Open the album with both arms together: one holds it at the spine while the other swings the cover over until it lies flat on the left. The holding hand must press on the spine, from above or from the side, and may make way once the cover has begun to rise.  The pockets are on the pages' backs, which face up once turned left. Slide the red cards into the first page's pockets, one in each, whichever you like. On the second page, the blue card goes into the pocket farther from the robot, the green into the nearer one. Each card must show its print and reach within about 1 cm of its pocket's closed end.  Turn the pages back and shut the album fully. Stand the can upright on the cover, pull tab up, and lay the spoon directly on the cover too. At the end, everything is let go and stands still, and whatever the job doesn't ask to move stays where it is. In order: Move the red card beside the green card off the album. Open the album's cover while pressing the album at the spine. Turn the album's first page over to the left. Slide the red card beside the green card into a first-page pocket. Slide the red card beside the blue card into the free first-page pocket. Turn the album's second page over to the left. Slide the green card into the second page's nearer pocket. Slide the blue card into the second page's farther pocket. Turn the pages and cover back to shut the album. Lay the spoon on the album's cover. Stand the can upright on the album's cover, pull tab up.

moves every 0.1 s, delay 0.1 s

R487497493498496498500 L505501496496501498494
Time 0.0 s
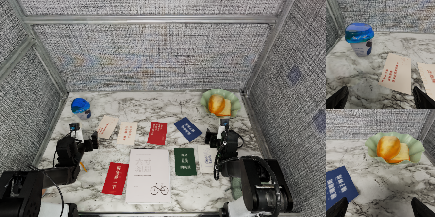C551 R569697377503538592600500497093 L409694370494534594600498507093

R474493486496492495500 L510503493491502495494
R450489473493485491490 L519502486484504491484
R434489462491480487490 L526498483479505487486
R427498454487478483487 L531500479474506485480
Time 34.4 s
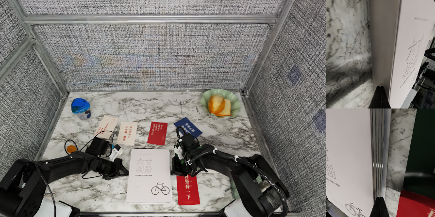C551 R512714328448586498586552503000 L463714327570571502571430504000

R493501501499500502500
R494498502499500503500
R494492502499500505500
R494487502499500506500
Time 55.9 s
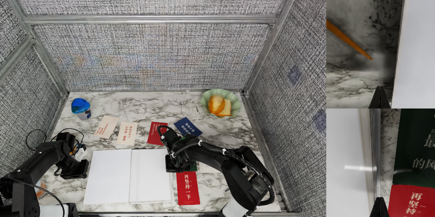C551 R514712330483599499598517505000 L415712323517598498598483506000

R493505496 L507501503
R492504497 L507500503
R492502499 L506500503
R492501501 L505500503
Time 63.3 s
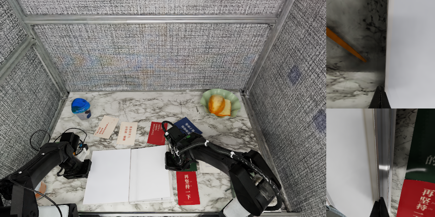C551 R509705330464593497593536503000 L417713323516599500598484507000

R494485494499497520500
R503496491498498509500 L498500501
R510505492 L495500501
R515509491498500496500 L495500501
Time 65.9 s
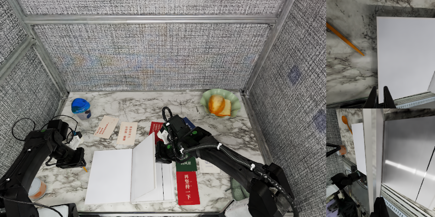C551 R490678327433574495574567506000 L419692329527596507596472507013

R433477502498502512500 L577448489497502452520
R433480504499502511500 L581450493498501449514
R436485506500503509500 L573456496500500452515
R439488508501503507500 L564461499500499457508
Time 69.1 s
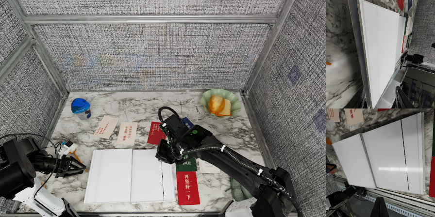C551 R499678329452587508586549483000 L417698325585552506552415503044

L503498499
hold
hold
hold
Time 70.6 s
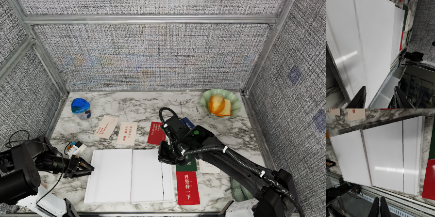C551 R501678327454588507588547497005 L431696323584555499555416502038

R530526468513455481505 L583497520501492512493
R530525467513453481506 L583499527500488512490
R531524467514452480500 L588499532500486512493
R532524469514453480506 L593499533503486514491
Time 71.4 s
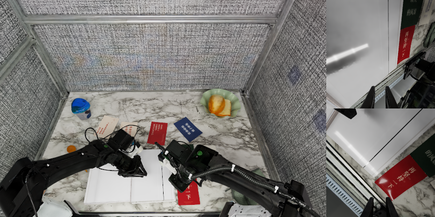C551 R518690308480598505561508579019 L487700321561578488579438499013

R533531475514455479500 L593504534510488509500
R530532479513460481505 L580509531509489508500
R527531483512465484500 L567512527508491507500
R520527490509474488500 L546512522507492505494
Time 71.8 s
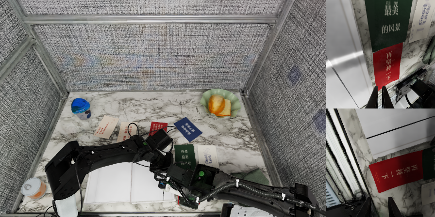C551 R527698299494599513520489597026 L515705327552585491585448499006

R513523494508480491500 L533510518507493503495
R506515498505489494500 L519503516507494501500
R503510499503494496500 L513496516507494499500
R502506501502498498500 L511491515507495497500
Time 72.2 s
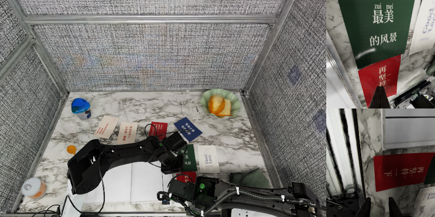C551 R531704297499598519499481598027 L523711328546589493589454501000

R503506500501498497500 L512490514507496496500
R504506499500499497500 L512490513507497496500
R504506498500499497500 L512490513506497496500
R504505498 L512490512506497496500
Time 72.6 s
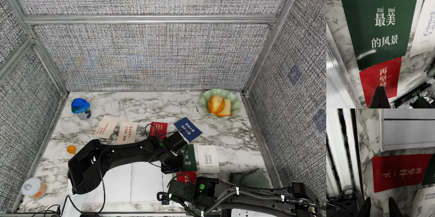C551 R531704297498598520498480598027 L523710329545589495589455502000

R503504499 L510493509504498496500
R501502500 L506497505503499498500
L502499502
hold
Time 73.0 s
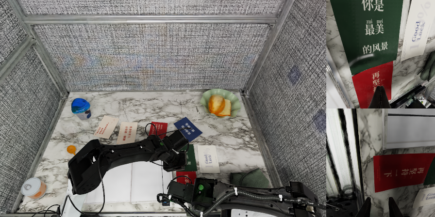C551 R531705297500598520497480598027 L526708332548588500588452502000

hold
hold
R499512501 L505510498
R498521502 L508518497
R497527502 L510523497
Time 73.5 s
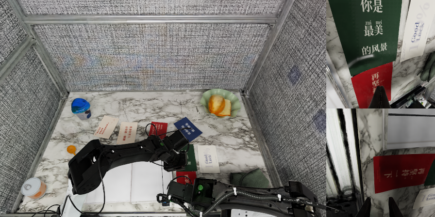C551 R531707297501598520496480598027 L526709332548588500587452502000

R494519502 L507518497
R492514503500500503500 L504513500
R492512503501500504500 L502510501
R495512501 L500512501
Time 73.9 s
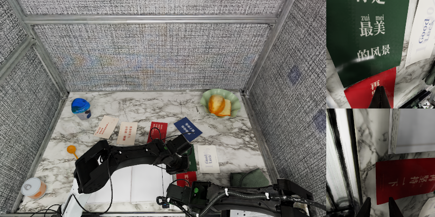C551 R531714297502598520496480598027 L529714331548588500588452501000

R496510501 L497514499
R496508501 L495515498
R496508501 L494517497
R497508501 L493517497
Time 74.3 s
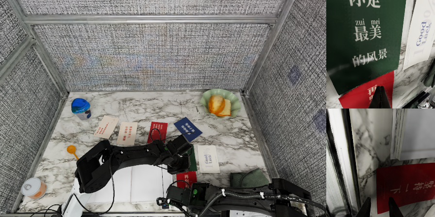C551 R531717297501598520496480598027 L530716332550587501587450501000

R498508501 L493518497
R498507501 L493517496
R498505500 L493515496
R498504500 L492512496
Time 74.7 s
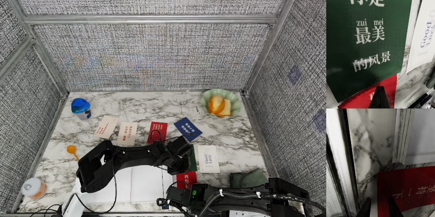C551 R531719297501598520496480598027 L531718332550587501587450501000

R498504500 L492511496
R498504501 L492510496
R498504501 L492510496
R498504501 L492510496
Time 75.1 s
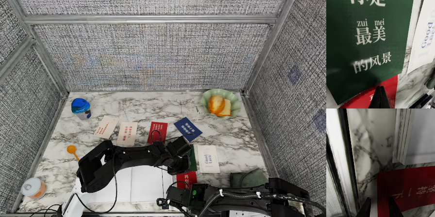C551 R531719297501598520496480598027 L530718332550586501586450501000

R498504500 L493509497
R498504500 L495506497
R498504500 L495506497
R498504501 L495505497
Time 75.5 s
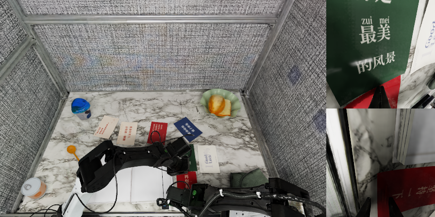C551 R531719297501598520496480598027 L530719332550587501587450501000

R498504501 L495505497
R498504500 L495505497
R498504500 L495505497
R498504500 L495505497
R498504501 L495505498
R498504501 L495505498
R498504501 L495505498
R498503502 L495505497
R498502504 L495505497
R498502506 L495505497
R498502507 L495505497
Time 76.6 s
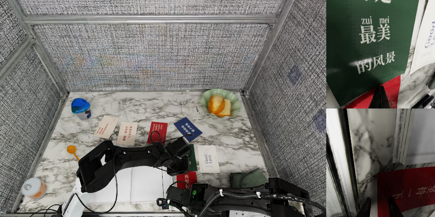C551 R531719297501598520496480598027 L530719332550586501586450501000

R498503507 L495505498
R499503506 L495505498
R499502507 L495505497
R499502507 L495505497
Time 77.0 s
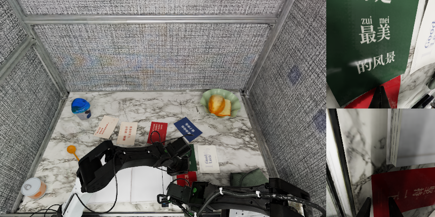C551 R531719299500598520496480598027 L530719332550586501586450501000

R499502507 L495505497
R499502507 L495505497
R499501508 L495505498
R499501509 L495505497
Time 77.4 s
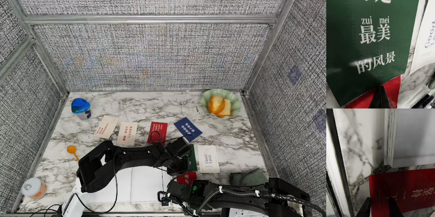C551 R530719300500598518496482598027 L530719332550586501586450501000

R499501510 L495505498
R499500511 L495505497
R499500511503501500500 L495505497
R499499511504501500500 L494505497
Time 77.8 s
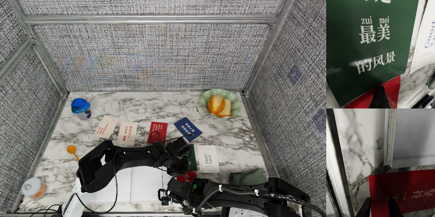C551 R530719300500599516496484599027 L530719332550586501586450501000

R499499512504501499500 L494505497
R499499512504501499500 L494505497
R499498512505501499500 L495504497
R499498513505501500500 L495504497
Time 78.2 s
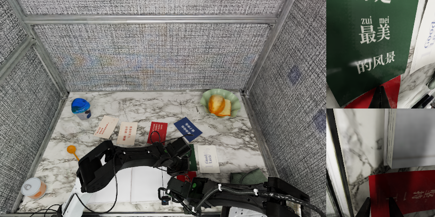C551 R530719300500599515495485599027 L530719332551586501586449501000

R499497513505501500500 L495504497
R499497514505501500500 L495504498
R499496514506501500500 L495504497
R499495513506501500500 L495504497
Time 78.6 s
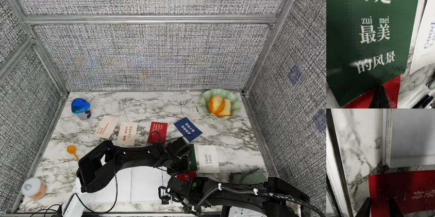C551 R531719300500599515496485599027 L530719332551586502586449501000

R498494513506501500500 L495504497
R498493514506501500500 L495504497
R498491515509501500500 L496503497
R498488516512501500500 L496503497
R498486517516501500500 L496503497
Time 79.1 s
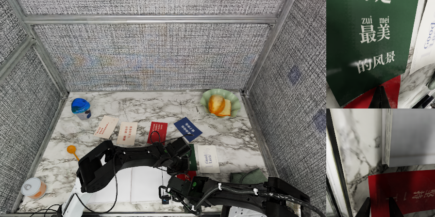C551 R531719300500599515495485599027 L530719332551586502586449501000

R497483518519502501500 L496502497
R497481519522503502500 L496502497
R497480520524504503500 L496502497
R498480521525504503500 L496502497
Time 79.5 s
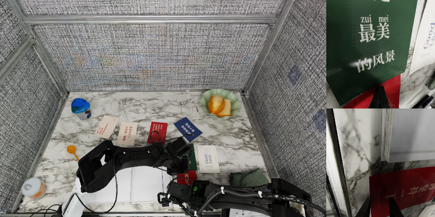C551 R531717301501597525492476597027 L530719332551586502586449501000

R499480522526505503500 L496502497
R499478523527506503500 L496502496
R500477524529506503500 L496502496
R500475525531506503500 L496501496
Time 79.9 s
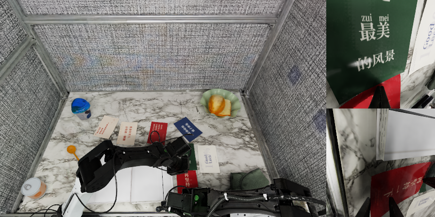C551 R530714301499592539490461591027 L530719333551586502586449501000

R501473527534506504500 L497501496
R503472528534506503500 L497501495
R504471528534506503500 L497501495
R504470528534506503500 L497501494498501502500
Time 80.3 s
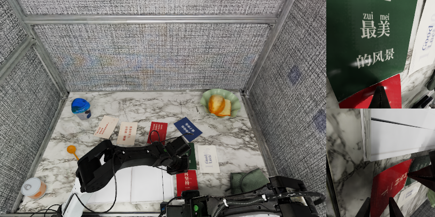C551 R529710303496582558492442581027 L530719333551586503586449501000

R505469525532505502500 L497501494498501502500
R505470524531504502500 L497502494498501502500
R505469524530504502500 L497501493497501502500
R504474519525503502489 L498502493497501502500
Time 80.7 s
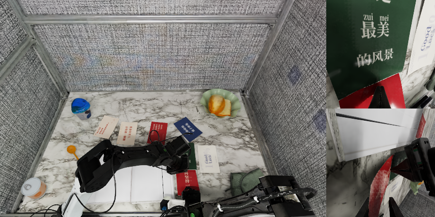C551 R529706308497566575495425566027 L530718334551586504586449502000

R503481513520502502489 L498502493497501502500
R503488508512501501485 L498503493497502502500
R503494504507501501491 L498503493497502502500
R503497503503501500489 L497494493497502502500
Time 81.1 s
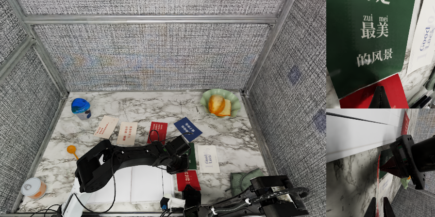C551 R529703310498556583497417556009 L530718334551586504586449502000

R503498502501501500495 L496485492497502502500
R503498502 L489472493498502502500
R504497503 L485459493
R504495503503500498500 L477453491
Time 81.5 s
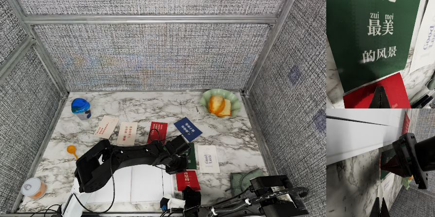C551 R529704310497556582499417556001 L527717332547588501588453503000

R504493503504500498500 L478450492501502496500
R504492503504500498500 L484451496503501492500
R504489503506500498500 L491453502505501489500
R504487504507501499500 L498455508507500487500
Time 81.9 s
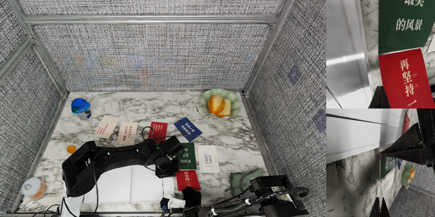C551 R529704310497556583498417556001 L514712324537593494593463505000

R503486503507501499500 L504456513509500485500
R501486503507501500500 L509457515509500485500
R500485503506500500500 L513458516510500484500
R499486503506500501500 L515459517510500484500
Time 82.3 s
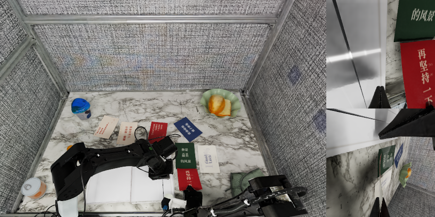C551 R530702310498553585497415553001 L508710322536593493593464505000

R499486502505500501500 L515460516510500484500
R498486502505500501500 L515459517510500484500
R498486502505500501500 L515459517510500484500
R499488502505500501500 L517460518509500484500
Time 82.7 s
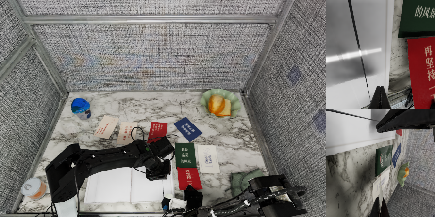C551 R530701310498551586497414551001 L505708321536593493593464505000

R499489502505500500500 L519462519509500484500
R499490502504500500500 L521464520509500485500
R499491502504500500500 L521465519510500485500
R498491502503500500500 L522464519510500485500
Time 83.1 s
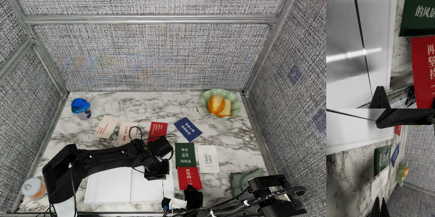C551 R530700310498550587498413550001 L504707320536593492593464505000

R499492502 L522464520510500484500
R500495501 L522467519510500485500
R501498501 L521474517508500488500
L518484512506500491500
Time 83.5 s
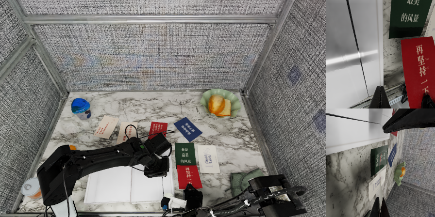C551 R530698311498548588498412548001 L506702323543590497590458504000

L513491508504500494500
L508496504502500497500
L503499502
L501500501
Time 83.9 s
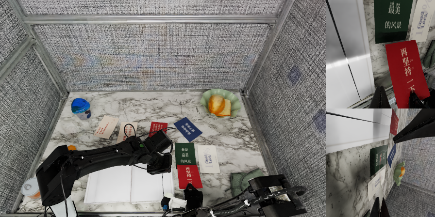C551 R530698311498548588497412548001 L510699325548588500588452502000

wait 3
L499502499
L499502499
L499502499
L499502499
L499502499
L499502499
R495494501501494501500 L476497497499500503500
R490489502502488502500 L453492495499499506500
R481480504503477504500 L422489492499499509500
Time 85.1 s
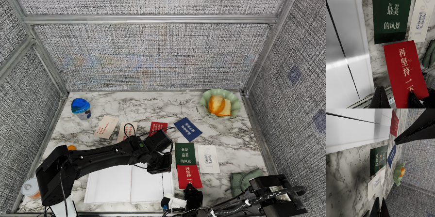C551 R529697311496548588497412548001 L508698326548588501588452502000

R476475505506468504500 L401488488499499511500
R470475506508462503500 L391494484499500513500
R464476505510459501500 L389502481498501514500
R458482503511456499500 L389509478497502516500
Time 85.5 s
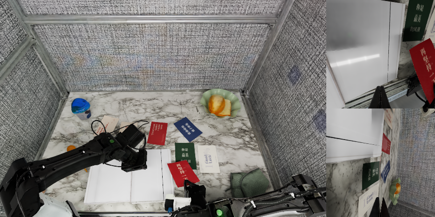C551 R525690313468544584495411545001 L480692326542591505591458506000

R452485500511451500500 L389511477496503516500
R447487496511447503500 L390514475495505516500
R442487490512443506500 L391516473495506516500
R439491484512440509500 L405519472494508515500
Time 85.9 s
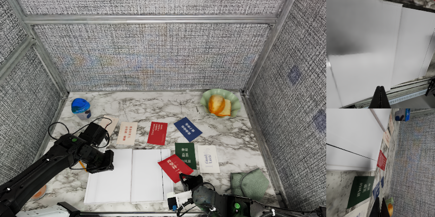C551 R520690318445542572481409538001 L445692324531595507594469513000

R440492480512439512500 L420520472494510513500
R441494478512438515500 L444520475495512510500
R444491477514438519500 L459519479495511507500
R450484478516443522500 L478514483496510505500
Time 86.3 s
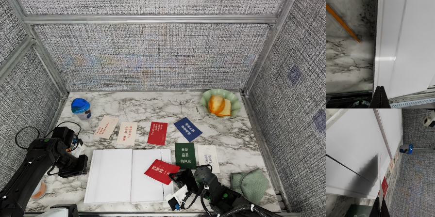C551 R508699321421544543466411529001 L420696320520598504597480514000

R458481477516448522500 L490509487497508503500
R468482475514457519500 L497508488496506501500
R479485476512466516500 L499508488496503500500
R488484479510476513500 L500507488496501500500
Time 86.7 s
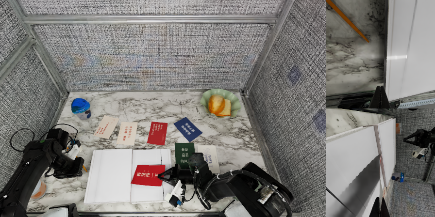C551 R497702320406533510468406512001 L416697319517598504598483507000

R492482483508483511500 L500507488495501500500
R495480487507488509500 L500505491496500500500
R496481489506490508500 L500503495
R497485491505492506500 L500502496
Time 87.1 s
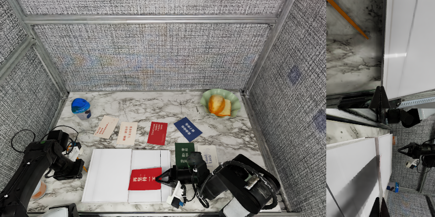C551 R495701317404528500472404505001 L416699317518598501598482506000

R498487492505494506500 L500501498
R498489495504495505500
R499492496503497503500
R500497497
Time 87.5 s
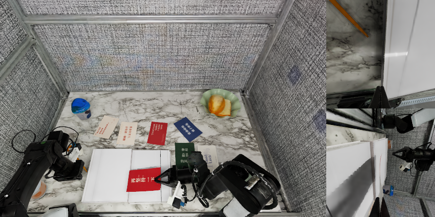C551 R495698315403523496477403500001 L416699317518598500598482506000

hold
hold
R501503500
R501503500
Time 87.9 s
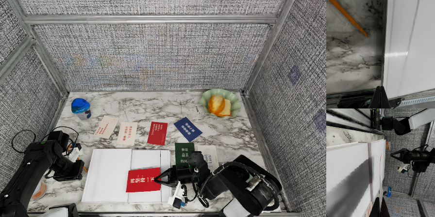C551 R494697315403522495478402499001 L416699316518598500598482506000

R501503500
R501503500
R501503500
R501503500
R501503500
R501503500
R500504499 L494506503501502492500
R498505498 L488513506501504484500
R497505498 L489520506502505478500
R496505499499500501500 L498525505504508474500
R496504499 L507525505507509472500
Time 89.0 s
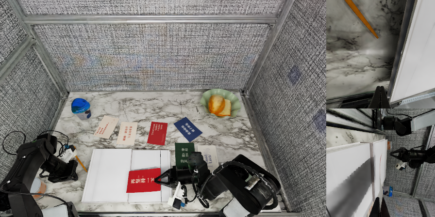C551 R494699315403523495477403500001 L410704317530595498595470512000

R495503499 L509524506509508471500
R495500498 L513522507510507473500
R494499498 L515519507510506475500
R495500498501500502500 L520512507509505483500
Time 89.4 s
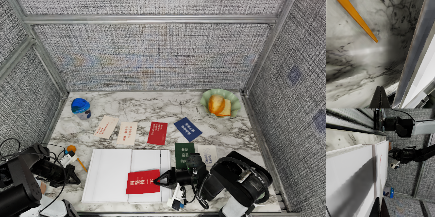C551 R494700314403523494477403500001 L411712316554584497584446510000

R495501499 L523506507508504490500
R497501499 L519501506507502494500
R496504500 L518498505506501496500
R496507500 L515496505505500497500
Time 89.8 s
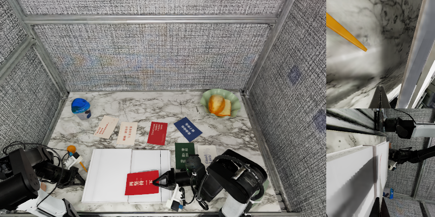C551 R493701313403523494477403499001 L415716317562578498578438505000

R496508501 L514496504504500497500
R496504501 L513496503503500497500
R497505501 L512497502502499497500
R495505501 L511496502502500497500
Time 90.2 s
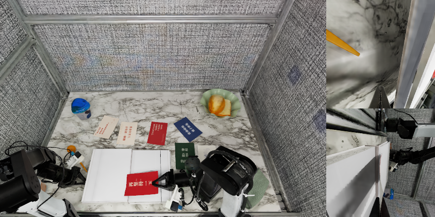C551 R492703313403522494478402498001 L417716317562579500578438504000

R494505501 L509496502502500497500
R493505500 L508496502502500497500
R492504501 L507496502502500497500
R494504501497501498500 L507496501502500497500
